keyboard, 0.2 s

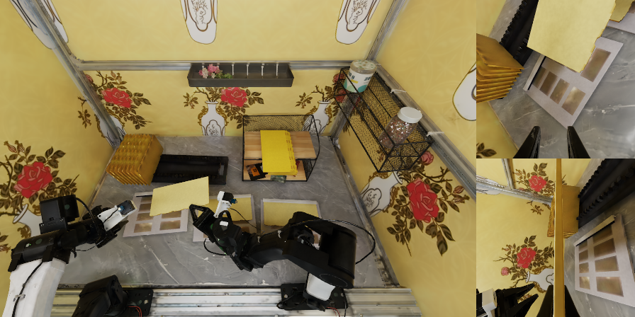R -154 641 314, -73 12 68, 23 97 8, 4. L -374 628 274, 21 76 61, 55 43 -72, 26. Camera 799, 0 77 64, 100 1 0

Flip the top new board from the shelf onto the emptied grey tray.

R> a26 f11 w3 k5 e1 j2 x4 L> a13 f5 k5 q3 l1 z7
